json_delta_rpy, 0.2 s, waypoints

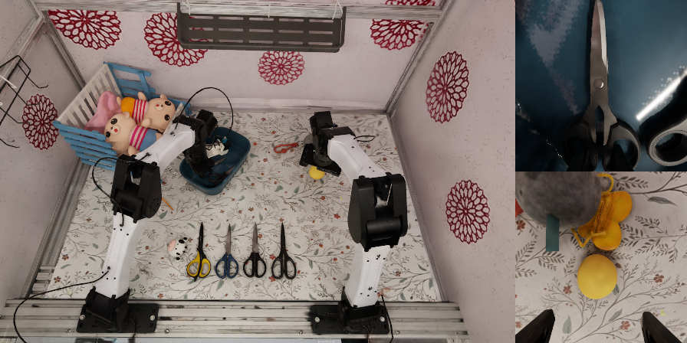R 444 -259 86, 30 -11 -95, -34 -94 0, 79. L 465 134 16, 6 2 -100, -81 -59 -6, 17. Camera -107 -39 918, 53 -2 -85, 0 -100 2

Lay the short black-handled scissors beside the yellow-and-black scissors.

{"right": {"position": {"x": 0.1, "y": -0.1, "z": 0.1}, "rotation": {"roll": 0.0, "pitch": -0.1, "yaw": 0.1}, "grip": 0.85}, "left": {"position": {"x": 1.7, "y": -3.1, "z": 40.1}, "rotation": {"roll": -1.5, "pitch": -4.2, "yaw": 0.1}, "grip": 0.00}}
